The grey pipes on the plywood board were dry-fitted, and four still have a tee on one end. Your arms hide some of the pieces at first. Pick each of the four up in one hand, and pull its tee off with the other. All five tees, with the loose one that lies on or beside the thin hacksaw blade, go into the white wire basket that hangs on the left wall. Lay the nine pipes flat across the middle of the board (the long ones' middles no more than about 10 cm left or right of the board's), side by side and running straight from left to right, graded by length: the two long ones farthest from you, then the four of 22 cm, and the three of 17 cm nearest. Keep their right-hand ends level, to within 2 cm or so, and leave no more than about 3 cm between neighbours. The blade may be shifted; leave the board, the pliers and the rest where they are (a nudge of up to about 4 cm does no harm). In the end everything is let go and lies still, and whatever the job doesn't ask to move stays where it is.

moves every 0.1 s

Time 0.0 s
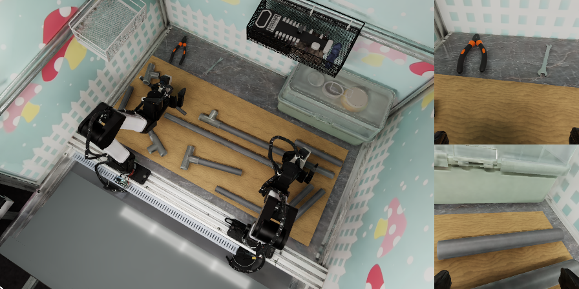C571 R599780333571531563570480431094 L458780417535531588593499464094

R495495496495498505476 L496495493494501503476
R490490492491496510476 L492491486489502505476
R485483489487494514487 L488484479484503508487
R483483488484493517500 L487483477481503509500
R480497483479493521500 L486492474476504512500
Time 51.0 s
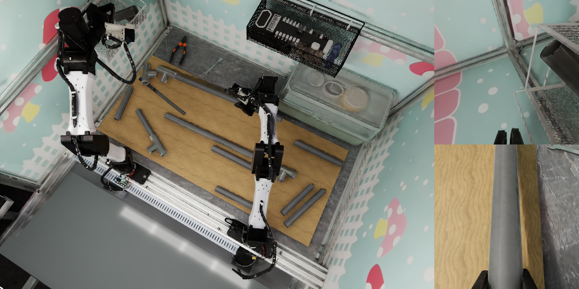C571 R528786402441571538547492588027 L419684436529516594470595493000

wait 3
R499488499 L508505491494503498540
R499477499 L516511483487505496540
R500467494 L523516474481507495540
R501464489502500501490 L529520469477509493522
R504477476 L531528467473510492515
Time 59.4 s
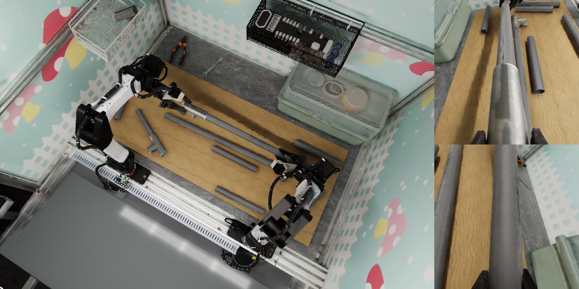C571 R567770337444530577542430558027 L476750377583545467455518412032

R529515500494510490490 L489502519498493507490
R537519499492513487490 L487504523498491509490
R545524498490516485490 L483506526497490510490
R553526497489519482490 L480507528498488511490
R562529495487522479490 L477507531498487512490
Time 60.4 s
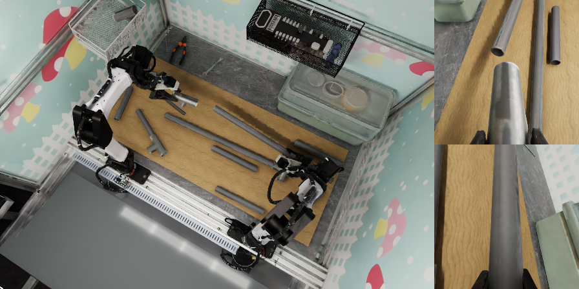C571 R575777341456544578546436561027 L466748389579560487472516405032

R506510522492505490490 L489460513517492497490
R507509523492507490490 L491460516518492497490
R505510525492507490490 L490461521520491498490
R500509531492506490490 L487456525524490499490
R496507534492505490490 L485448526527490499490
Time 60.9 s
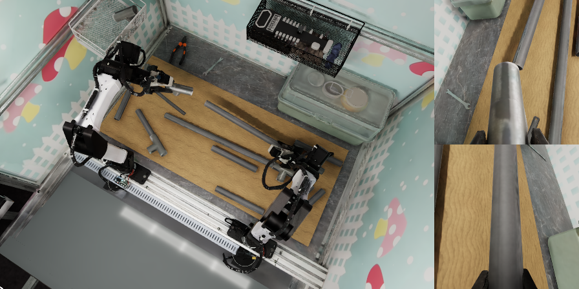C571 R567777349451548573548445568027 L461736393579561508481537409032

R498506535492505490490 L484446526529491500490
R500506536493506491490 L483448527529492501490
R500507535493506491490 L482450527529492502490
R498508534493507491490 L482450528530493503490
R498507534493506491490 L481448528532494504490
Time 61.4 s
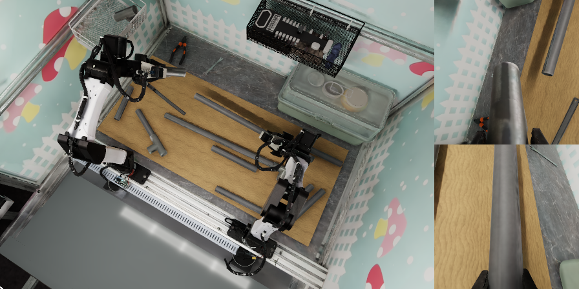C571 R557777360446552566548454575027 L456721400575558533489560421032

R497506535493506491490 L481446528533494505490
R498505536494506491490 L480445528534494506490
R497506535494506491490 L479445528534495506490
R496507535494506492490 L477445529535494507490
R496507536494506492490 L476445529535494507490
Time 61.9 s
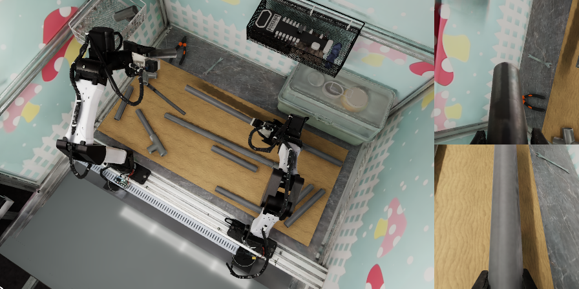C571 R547777371441555559548465580027 L449708408567550555488580441032

R496506536495506492490 L475445530535493508490
R496505537495505491490 L473444530534492509490
R496505537496505491490 L471444531534491510490
R495505537496505491490 L469445532533491510490
R495506536496505492490 L467451535531490511490
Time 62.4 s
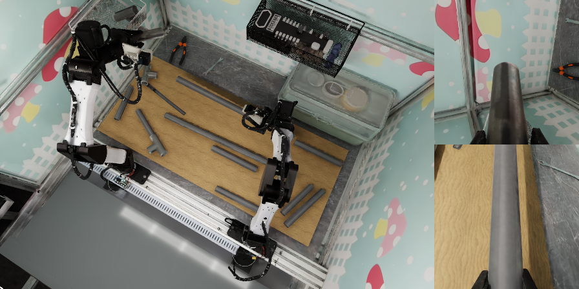C571 R538777382436557552548476585027 L440697417556538573484592464032

R494507536496505492490 L465455537529489512490
R494506537496504492490 L464460538527488512490
R493506536496504492490 L462462538526487512490
R494508534497504491490 L462464535525487512490
R497511530498504491490 L465466531523488511490
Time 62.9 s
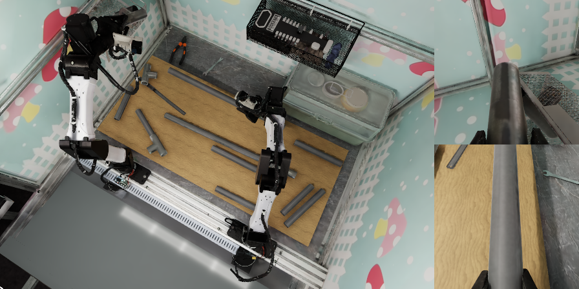C571 R529777393432558545547487587027 L428691428541529586477595480032

R500513526499504490490 L470469527520489510490
R506512521501505489490 L478474521516492508490
R510513517503505489490 L481478519514493507490
R512513515504504488490 L481480517514494507490
R513514517506504488490 L481480517514494507490
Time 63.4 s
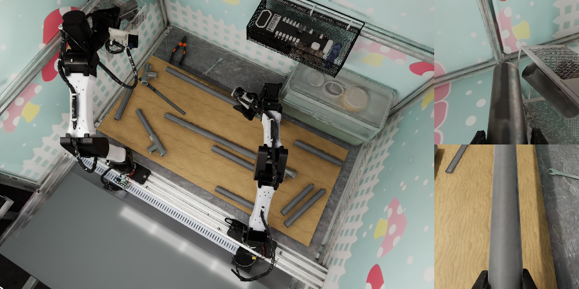C571 R526780396431559542548494588027 L422689433533523592472595486032

R512515517506504487490 L482482516513494506490
R512513517507503487490 L484482515512495506490
R512512518508503487490 L484482514512495505490
R512512519508503487490 L484483514512495505490
R512512519509503487490 L484484514511495505490
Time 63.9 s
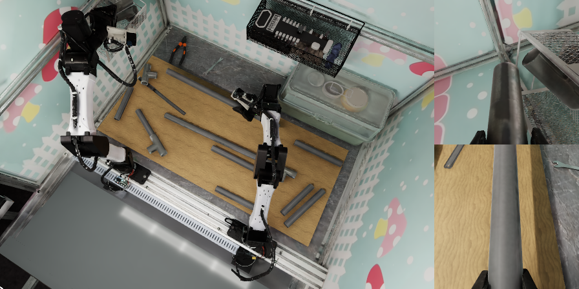C571 R526784396430560540548497588027 L419689436529521594469594488032

R512508519509503487490 L487483512511496505490
R512505519510503487490 L489481510510496504490
R512504518510503487490 L490482508510497504490
R512504518510503487490 L491482508509497503490
R513504518509503487490 L492482508509498503490
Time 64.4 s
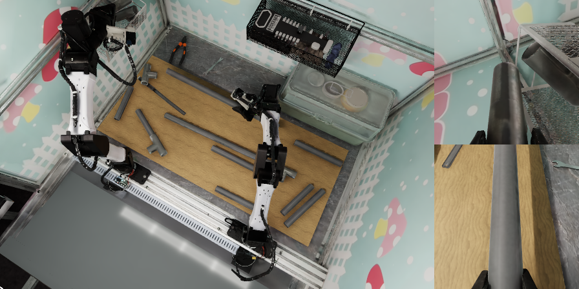C571 R526784396430559541548497588027 L418689437527520594468594489032

R513505517509503487490 L492483507509498503490
R513505516508503487490 L493484506508498503490
R512505513507503489490 L495484503507499502490
R510504510504503491490 L498488501505499501490
R508503507502503493490 L499491500503500501490
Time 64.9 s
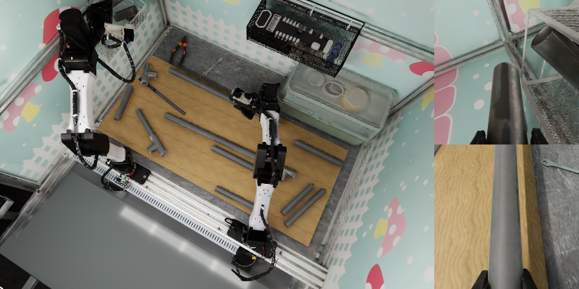C571 R528785400436562546548486586027 L416686439525515596466594494032

R506503504501502496490 L500494499
R503502501 L500496499
L500497499
hold
R500501498
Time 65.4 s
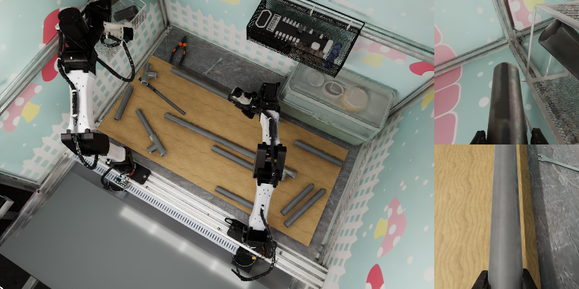C571 R529785401439563547549484586027 L415685439524513596465594496032

R500501498 L501502499
R500501498 L501503500
R500501498 L501503500
R499501498 L501503500
R499501498 L501503500
R499501498 L501502500
R499501498 L501502500
L501502500
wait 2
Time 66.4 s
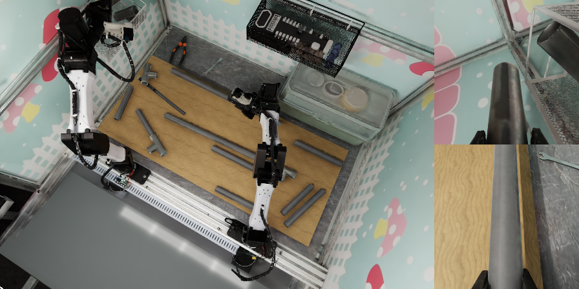C571 R529786401439564547549484586027 L415685439525514596465594496032

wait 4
R500504502 L497501500502499500490
R500509504 L494503501504497501490
R501517506500501500490 L494509501504497501490
R501524507 L493514499504497501490
R502530506498501499490 L495511499501498502490
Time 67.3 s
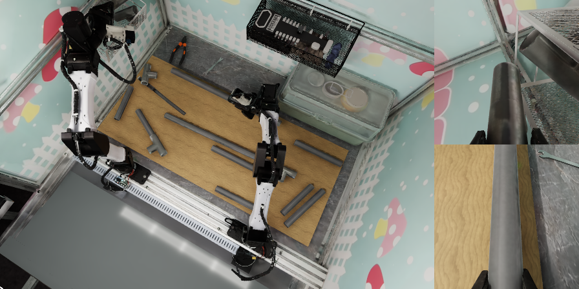C571 R529788402438563547549484586027 L415690440524515596465594494032

R503533504 L496506501498498502490
R503529503 L498504502496498503490
R504524503 L500509503492499504490
R503515503500501499514 L501516505489499504490
R503509503500501499509 L502521505487499504490
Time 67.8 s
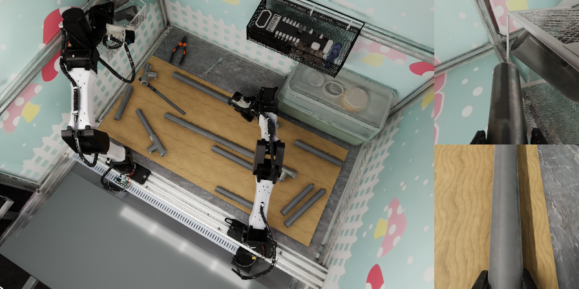C571 R529797402438564546549486586027 L415692441524520595463592490032

R502507502500500499507 L502523503487499504490
R503509500 L503521502488499504490
R502497496497501498500 L502517500490499503490
R501484494497501498500 L501515500492499503490
R499472491497502498500 L501515499493500502518
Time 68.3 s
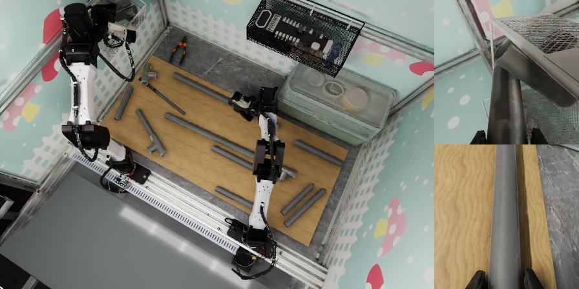C571 R529796402437563546548486586035 L415695443523530593460590480032

R498459491498502497500 L501515499494500502518
R493449491499503498500 L501515499494500501516
R487449489499504498500 L501515500494500501500
R478460488497505499500 L497506492499499500500
R472473486494507499500 L493499484503499498500
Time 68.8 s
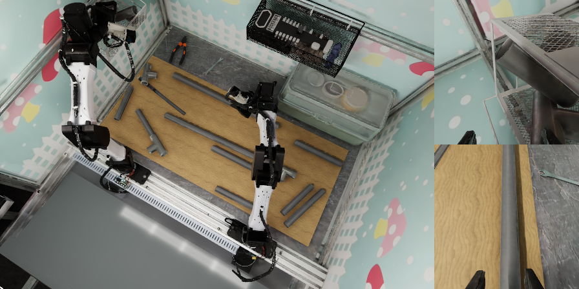C571 R524781400436561547549485586035 L415694443523531592460589480048

R469489485492508500500 L492491476507499497500
R469497488492510500500 L492480471512499496500
R470499491494511500500 L495472477509499495500
R471496495496511500500 L498471484503499495500
R472492498497512500500 L509481487495498489500
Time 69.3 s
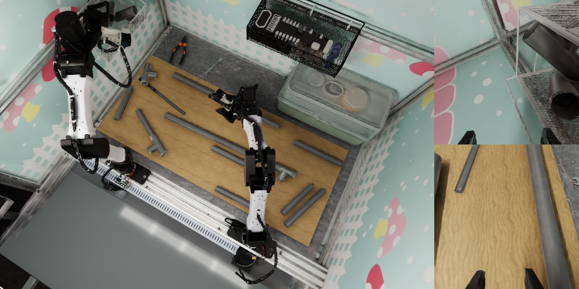C571 R507782393435563543553497585035 L414683433523518596462592492048

R472490499498512500500 L518495484488497484500
R471490499498512500500 L523517484482495479512
R471491498498512500500 L523529486479493477512
R471492499498512500500 L517534486478490476507
R472492499498513500500 L515531484479489476500
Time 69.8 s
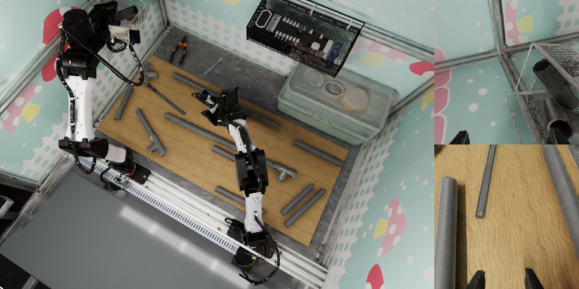C571 R491782390436563544559504581035 L425684428526526593484596478059

R472491499498513500500 L514528481480488476500
R472491499498513500500 L513527479481488476500
R472490499499513501500 L513527477482488476500
R472490499499513501500 L512529476482488476500
R473491499499513501500 L512533476481489476500
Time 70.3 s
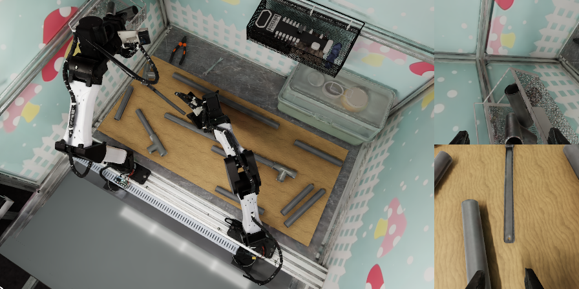C571 R475783387437564544564511576035 L433689420527535590513591461059

R472491500499513501500 L512536476481489476500
R472492501499513501500 L512537475481489476500
R472493502498513501500 L513536474481489477500
R471493503499514501500 L512534474481489477500
R470495505499514501500 L512533475482489477500
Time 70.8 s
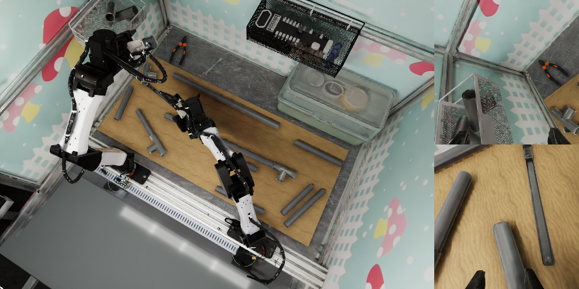C571 R460781383438563546569517570035 L441697411531543585540575447059

R470501505498514501500 L512534476481490477500
R470506505497513500500 L512534476481490477500
R471508505496513500500 L512532477482490477500
R471507504496513500500 L512531478482490478500
R471507502496514500500 L512530479482490478500
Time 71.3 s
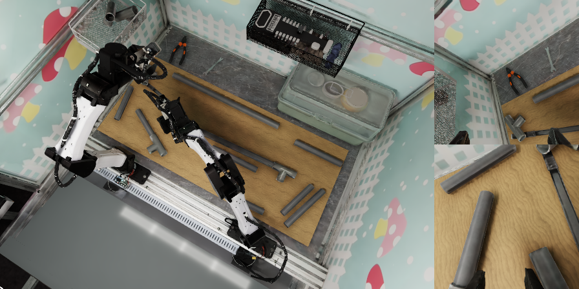C571 R444780381438562548573523564035 L449706401539548578561550439059

R472508500496513500500 L511528481482490478500
R484509502497512498500 L506523487486492484500
R488510503497511498500 L506520489488493485500
R491511505497511497500 L506518490489493487500
R489511506498511498500 L508519489490495487500
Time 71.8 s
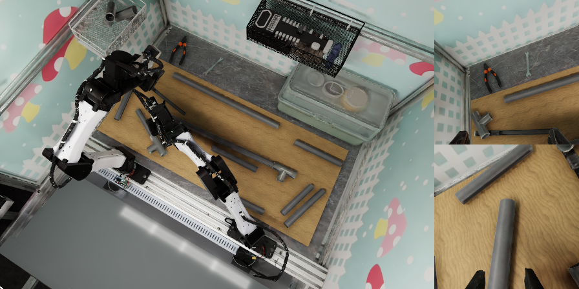C571 R434781378438562548575529559035 L452711397543551574573529438059

R493510506498510497500 L506515492492495490500
R495513503498508497500 L505514493493496491500
R498514505499508496500 L505512494494496491500
R500515506500508496500 L505512494494497492500
R500515506500507496500 L505512494494497493500
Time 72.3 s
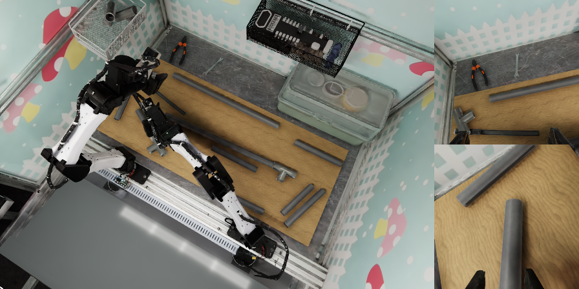C571 R429783377440563549577531555035 L454713394546552572578515440059

R499514505501507497500 L505512495495498493500
R498512506501506497500 L505513494495498493500
R498510507502506497500 L504513494495498494500
R500507508502506497500 L504510495496498496500
R502505508503506497500 L502508497497499497500
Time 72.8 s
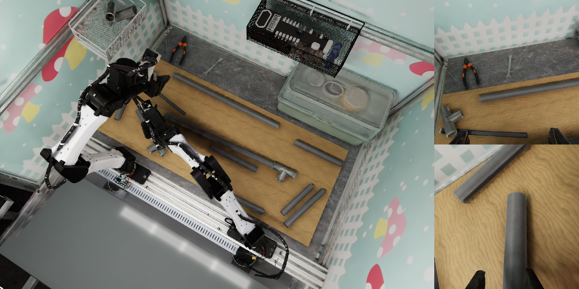C571 R428787377440564548578532553035 L456715392549551571580507440059

R503503508503506497500 L500508499498499499500
R503503508503505497500 L499509499
R503503508503505497500 L499509499
R503503508503505497500 L499510499
R503503507503505497500 L499508499
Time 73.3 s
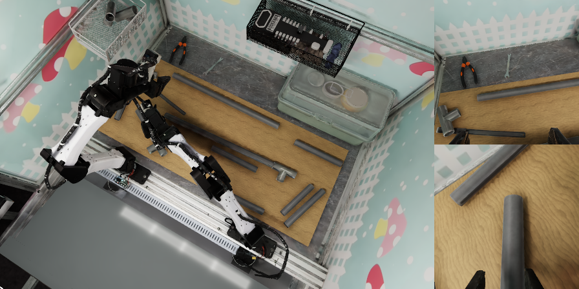C571 R428787378442564550580531552035 L456716392549552571580505441059

R503503505502503498500 L499504500
R502502503
R501500503
R501499502
hold
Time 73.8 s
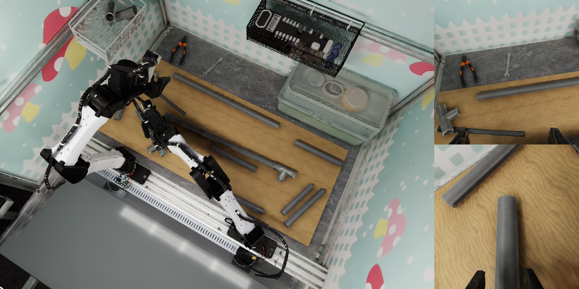C571 R428788378445565552581529550035 L456717392549552570580505441059

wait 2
R499506498497499499500
R498513496494497497500
R497521495491496495500
R499528493489496493500
R500532490488495492500
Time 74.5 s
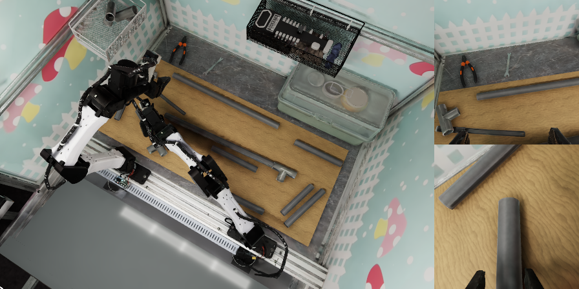C571 R426791380445567549581529551035 L456717392549552570580505441059

R501532488488495492500
R502528488488495492500
R502525488489495493500
R502521489490496494500
R503519488491496494500
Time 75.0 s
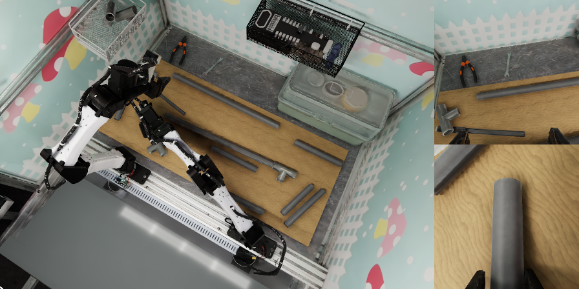C571 R425797379447574542581529551035 L456717392549552570580505441059

R504517489492497494500
R504516489493497495500
R505516489493497495465
R506516489494497496465
R505515490494497496474
